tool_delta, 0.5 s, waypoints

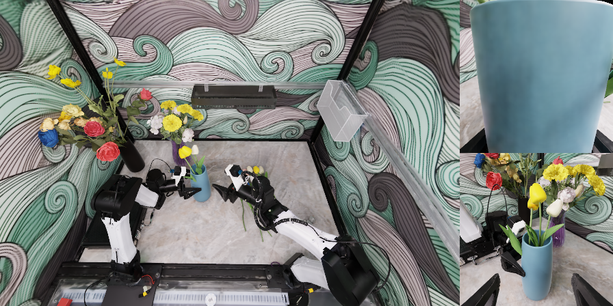R -34 633 416, -81 10 57, 58 2 82, 73. L -148 759 487, 98 2 21, 21 -2 -98, 86. Camera 886, 0 75 66, 100 0 0

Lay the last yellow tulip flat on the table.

R520497496500509498501 L500500499500500501484
